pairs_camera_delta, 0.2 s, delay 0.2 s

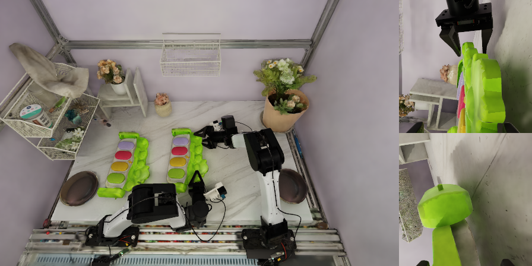R -5 25 1034, -90 5 44, 34 72 61, 57. L -3 192 882, 0 -78 62, 21 61 76, 61. Camera 894, -1 -59 -81

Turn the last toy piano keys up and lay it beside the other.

R: position x=-1 y=-18 z=+6 rotation rx=+9.2 ry=+1.9 rz=-2.6 grip=+5 | L: position x=+4 y=-16 z=-52 rotation rx=+0.3 ry=+5.4 rz=+1.6 grip=+1
